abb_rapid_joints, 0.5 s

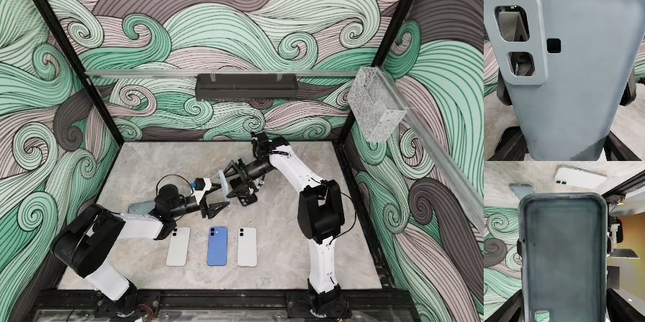R joints 22 117 104 -73 -69 96, 311 -7 230, -32 87 -37, -94 -34 1, 77. L joints -29 96 33 59 39 2, 307 7 181, 36 -93 -5, -93 -36 1, 74. Camera -133 -63 885, 65 0 -76, 0 -100 0
T_ROB_R: MoveAbsJ [22.4,116.8,104.0,-72.9,-68.6,95.7], vmax, fine, tool0;
T_ROB_R: g_MoveTo 77.5;
T_ROB_L: MoveAbsJ [-29.3,96.1,32.6,59.3,39.3,1.9], vmax, fine, tool0;
T_ROB_L: g_MoveTo 73.6;

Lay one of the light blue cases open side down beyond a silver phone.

T_ROB_R: MoveAbsJ [22.4,116.4,102.8,-71.9,-68.8,96.5], vmax, fine, tool0;
T_ROB_R: g_MoveTo 93.0;
T_ROB_L: MoveAbsJ [-29.1,95.8,32.7,59.5,39.5,2.3], vmax, fine, tool0;
T_ROB_L: g_MoveTo 61.0;
